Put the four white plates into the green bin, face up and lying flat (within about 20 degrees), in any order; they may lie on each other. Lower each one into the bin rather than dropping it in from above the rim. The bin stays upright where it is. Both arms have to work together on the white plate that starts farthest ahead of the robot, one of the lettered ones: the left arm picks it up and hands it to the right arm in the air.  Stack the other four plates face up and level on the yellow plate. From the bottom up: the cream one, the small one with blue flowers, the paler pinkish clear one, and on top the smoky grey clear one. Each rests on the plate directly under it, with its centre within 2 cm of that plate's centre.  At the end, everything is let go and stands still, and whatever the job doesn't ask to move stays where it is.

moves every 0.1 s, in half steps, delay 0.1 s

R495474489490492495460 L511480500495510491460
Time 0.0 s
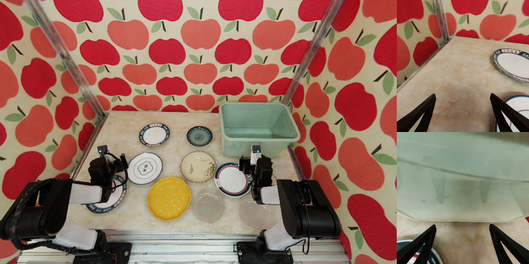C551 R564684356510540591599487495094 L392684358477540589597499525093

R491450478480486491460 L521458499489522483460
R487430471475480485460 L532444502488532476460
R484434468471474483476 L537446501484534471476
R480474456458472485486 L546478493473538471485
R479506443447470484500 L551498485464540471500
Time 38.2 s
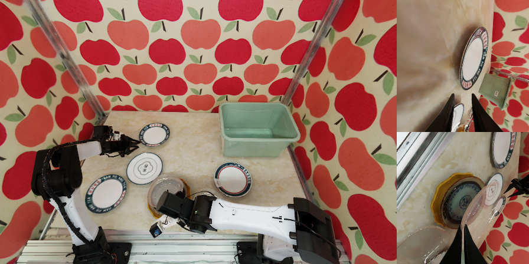C551 R473673296461582541447443563005 L418690380563558551540419543029

L484496526510490510500
L482496525510492510500
L482496525510492510500
L487496521508494509500
L490496515505496506500
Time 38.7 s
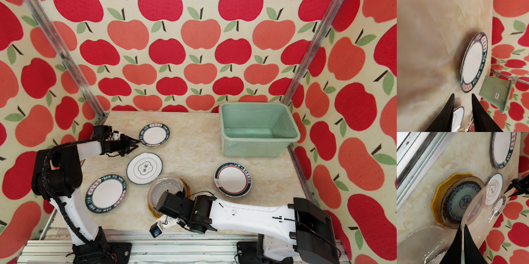C551 R473673296461582541447443563005 L417690382561559553541419542029

L494498511
L498496507
L498496504
L501494504
L500494503
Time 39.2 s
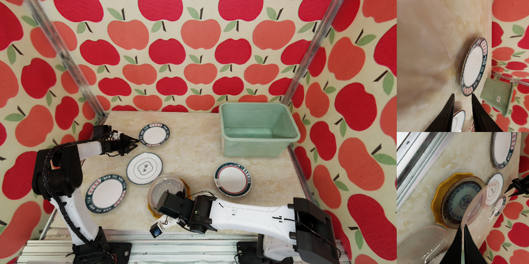C551 R473674296461582541447443563005 L416690383558560555542420542029

L501494501
hold
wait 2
R501514501497498503497
R503528506494494505497
R500538506496492507497
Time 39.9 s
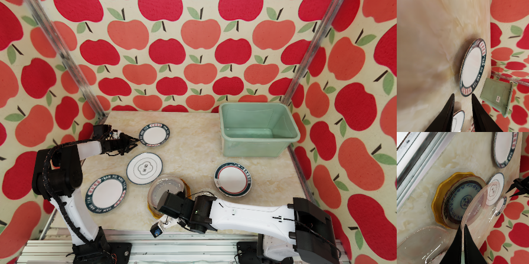C551 R474675296461583540447444564005 L416690384558559556542419541029

R490536507497490511497
R477530502498488513497
R474530502500490511497
R474528502501492510497
R479532501503492506497
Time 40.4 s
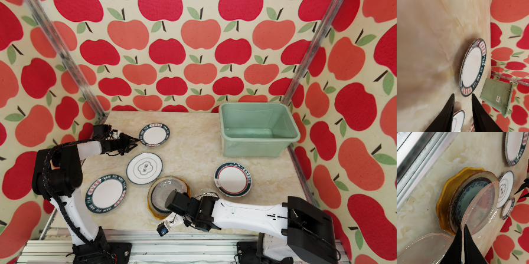C551 R476683297459583537447445565005 L416690384558559556542419541029

R483526502501494504497
R483516502501494504497
R483508502501494504497
R486506502
R489508500
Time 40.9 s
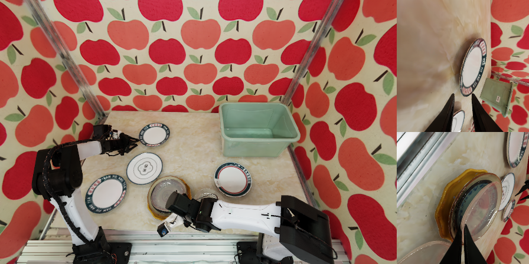C551 R475686297456582536448444564005 L416690383558559555542420542029

R492510500
R494514497500496497514
R499518496497496494506
R503514497496498493508
R503512497496498493500
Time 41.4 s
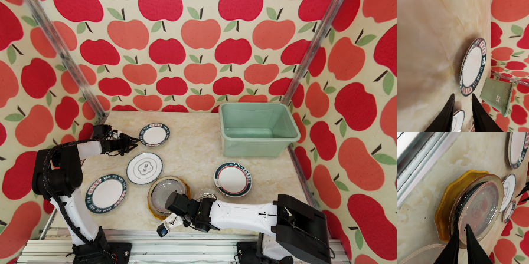C551 R474688297456583536447444564013 L416690383559559555542419542029

R507504496496498493500
R512502492496498493500
R519488485496498493500
R526478481497498491500
R532452476497498491516
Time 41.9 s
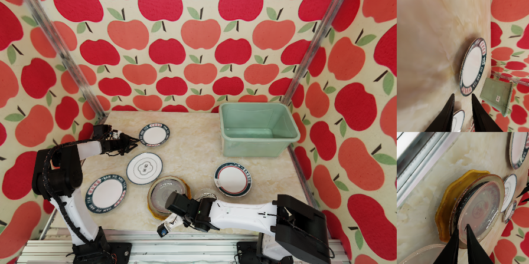C551 R475688297457583535446445564014 L416690383559559555542419542030

R533428474497498494516
R549448468499514493509
R563478462500530492500
R578506460503542489500
R590522468505552487500
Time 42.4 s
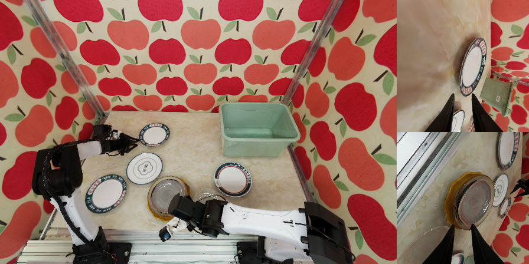C551 R480678291457582537450444566030 L416690383559559555542419542030

R594522478506558489500
R591514483509562492500
R590510484510562493500
R591512483510564493500
R591512486510560493500
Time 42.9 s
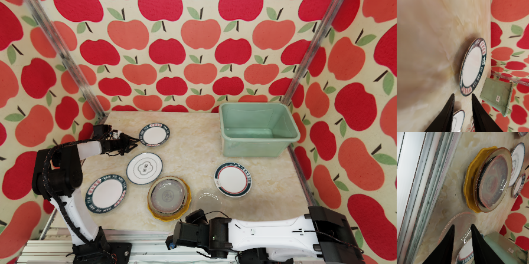C551 R492682284473583548468445577030 L416690383559559555542419542030

R585510491510556493500
R578510495512548492500
R562508502510536490500
R555510503510528488500
R552508506510524488500
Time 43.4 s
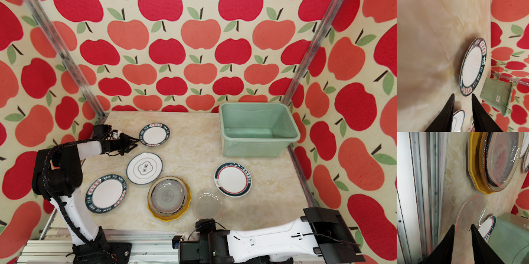C551 R501684280486583554489444582030 L416690383559559555542419542030

R549508503510520488500
R547506503510518488500
R545506504510518488500
R545506504510516488500
R545506504512516486500
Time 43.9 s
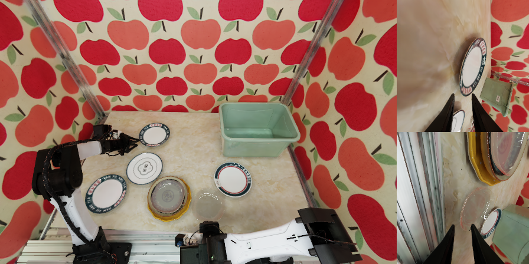C551 R504686278492583555498444583030 L416690383559559555542419542030

R539502507512512486500
R534498510512508486500
R529494511512504489500
R528492512512502489500
R527494511510500488500
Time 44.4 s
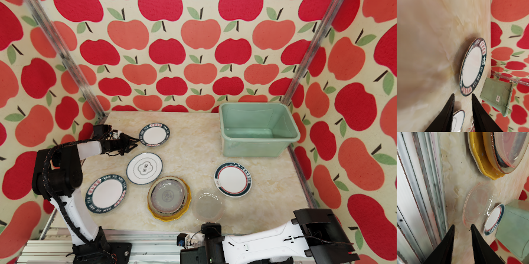C551 R506688278495583556503444583030 L416690383559559555542419542030

R527494511510500488500
R524494508509500489500
R520496506506500492500
R513498505503500494500
R506498503
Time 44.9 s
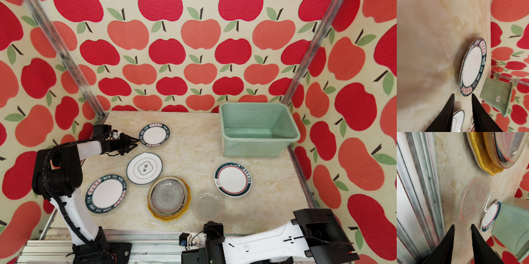C551 R509687279499580559500441580030 L416690383559559555542419542030

hold
hold
hold
R500518511
R501538521
R502550528
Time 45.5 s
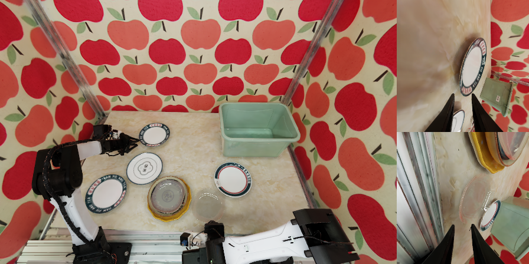C551 R511688280501580560499440580030 L416690383559559555542419542030

R493552531
R481540523500496506494
R477532519500494506494
R474518510501494507500
R479510506500496506500
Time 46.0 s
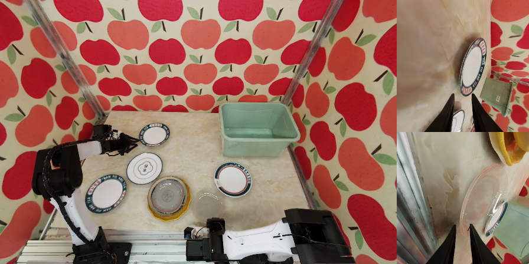C551 R513696285502580560500440580025 L416690383559559555542419542030

R484504504
R489504502
R490504501
R490504501
R493504501500498503476
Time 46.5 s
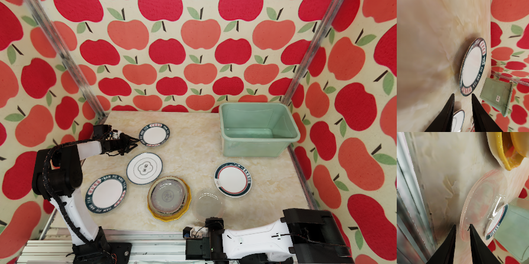C551 R511697285501580560500440580025 L416690383559559555542419542030

R494502500500498503476
R497500500499500501492
R500500497
R500482497
R500464497
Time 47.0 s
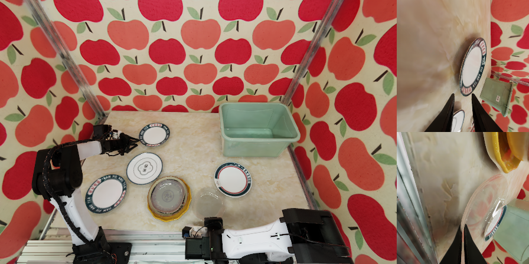C551 R510697286500579561499439579005 L416690383559559555542419542030

R502436496
R499412496
R502430496
R510460496
R519488496499500493497
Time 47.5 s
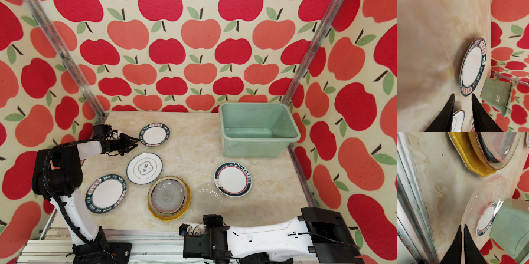C551 R508686286497580560501440580005 L416690383559559555542419542030

R516492496499500493497
R507492496
R503492497
R497492497
R494492500
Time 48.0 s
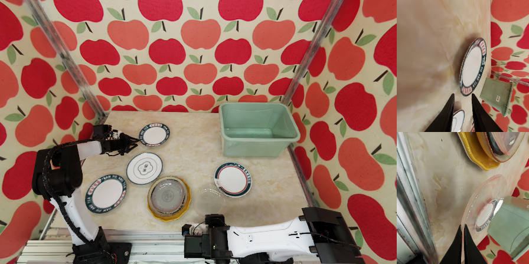C551 R511686286501580560498440580005 L416690383559559555542419542030

R494496500
R496498498
hold
hold
R477488505504500504497
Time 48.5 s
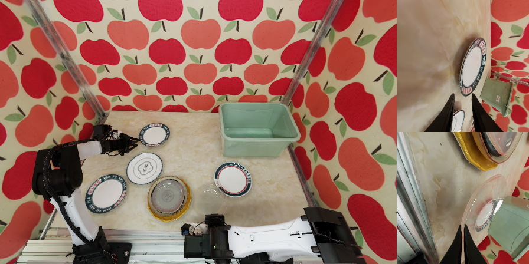C551 R511685285501580560500440580005 L416690383559559555542419542030

R456474511508500506497
R437466518508498506497
R434468523511496503497
R435474528511492498497
R434478529511488495497
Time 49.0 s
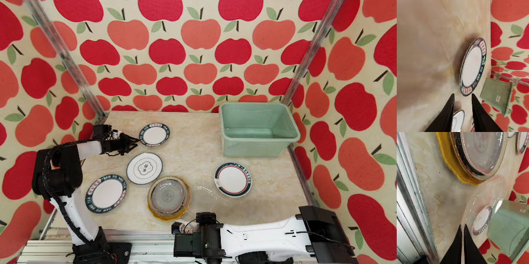C551 R501680286496580560502440580005 L416690383559559555542419542030

R427480530509484495497
R424482530507480493497
R423486531504478493497
R421490527503476492497
R444498519502480493497
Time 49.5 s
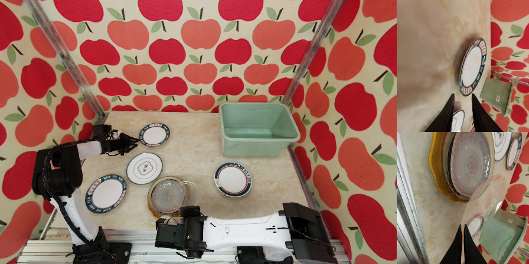C551 R489676290493579561496438579005 L416690383559559555542419542030

R447502514499480493497
R451504513496480493497
R446504515495482491497
R457506510497486494497
R463508507496486496497
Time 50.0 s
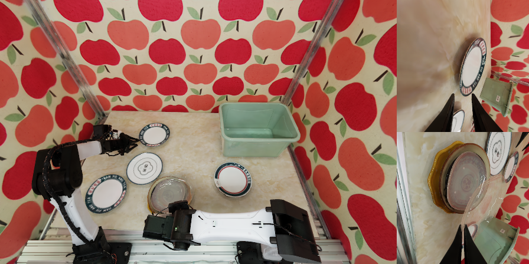C551 R479674293490580559485440579005 L416690383559559555542419542030

R470510506495488494497
R469508507495488494497
R470510509496490496497
R476512506496490493497
R477512508496490493497
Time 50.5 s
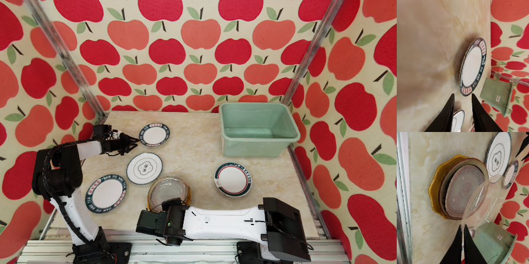C551 R474674295489582556480443579005 L416690383559559555542419542030

R476512506496490493497
R483512505497492494497
R490512504499494496497
R494512503499494496497
R496512504499496496497
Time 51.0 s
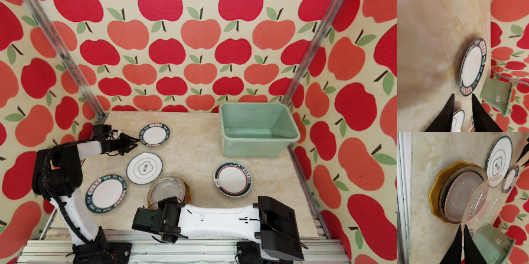C551 R471674295488583555476444580005 L416690383559559555542419542030

R496512504
R496510504
R494510503
R494506503
R494500503
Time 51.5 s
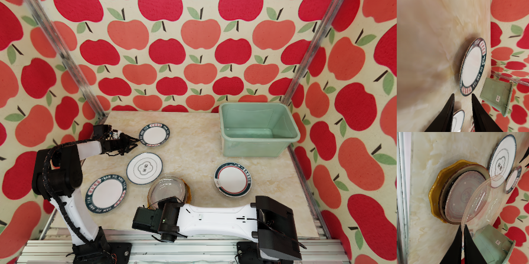C551 R471675295489584554474445580005 L416690383559559555542419542030

R494498503
R494498500
R497498500
R497500500
hold
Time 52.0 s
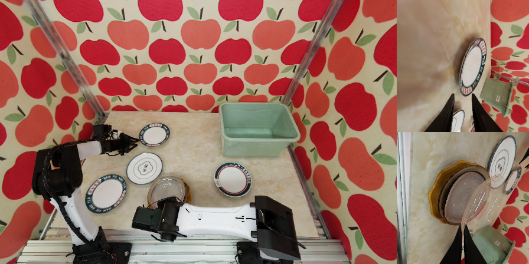C551 R470675296489584554474445579004 L416690383559559555542419542030

hold
hold
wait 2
R499514496500510500497
R496528493500522500497
R496540493500524500497
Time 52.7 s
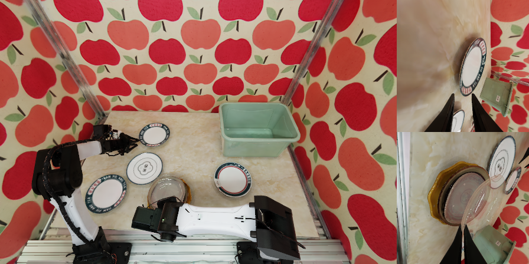C551 R470676296489584554476445580004 L416690383559559555542419542030

R502542493501522499497
R507532496504516499497
R508526500506510500497
R508520503507506499497
R510518502507504499497
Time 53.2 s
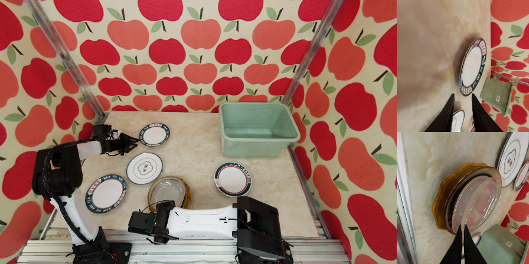C551 R468683294494585553484447583004 L416690383559559555542419542030

R511514503507504496497
R513510502506504495497
R513508502506502495497
R513506502506502495497
R514506500503502494514
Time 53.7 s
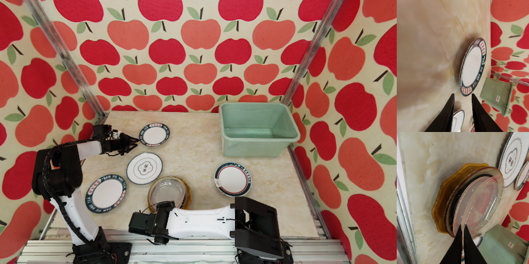C551 R468685295494584554485446583004 L416690383559559555542419542030

R516510499502502493507
R514512500499500493508
R514510500497500491500
R514504498496500493500
R514500492496498493500
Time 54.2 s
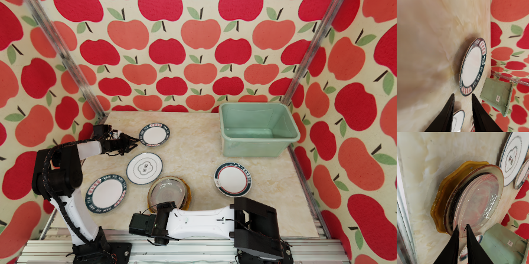C551 R468685295495584555485445582014 L416690383559559555542419542030

R515486483496500493500
R515474475496500493500
R514448468496500496516
R511424465497500497516
R533440483500510500509
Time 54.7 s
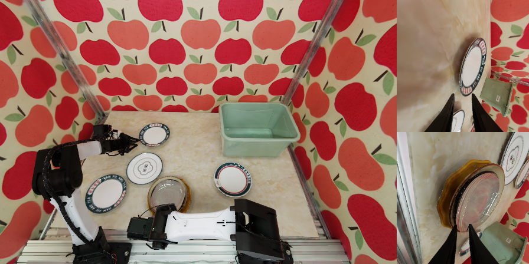C551 R469683292497584554483446582025 L416690383559559555542419542030

R557460502504520502500
R582484517507528502500
R587498523510532499500
R585502527511532500500
R580498529513534505500
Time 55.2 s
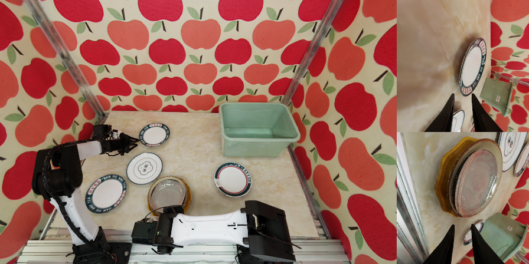C551 R478680291503582558492443582030 L416690383559559555542419542030

R580496529514534506500
R576494528512534507500
R574496529514534506500
R576500528514534506500
R576500528515534505500
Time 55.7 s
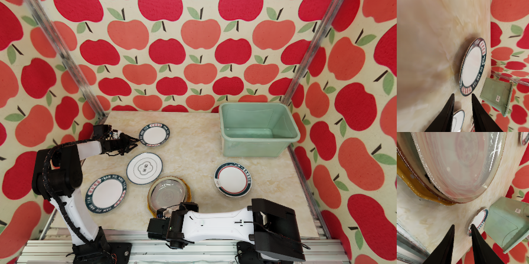C551 R492683296515577562508437577030 L416690383559559555542419542030

R574498529517534506500
R570496531518532508500
R571498532518532505500
R570498531518532505500
R570500531518530502500
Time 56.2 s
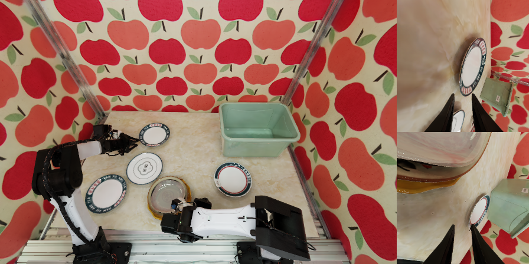C551 R505686301527571565523430567030 L416690383559559555542419542030

R567500528518528502500
R559500525517524501500
R547498521516520499500
R532494514511512500500
R531496512509510497500
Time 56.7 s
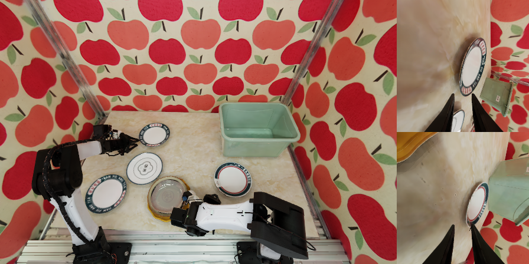C551 R515688306536565566533424556030 L416690383559559555542419542030

R529498511506508495500
R531500512506510492500
R531500509506508492500
R531504509505508490500
R532504508505508490500
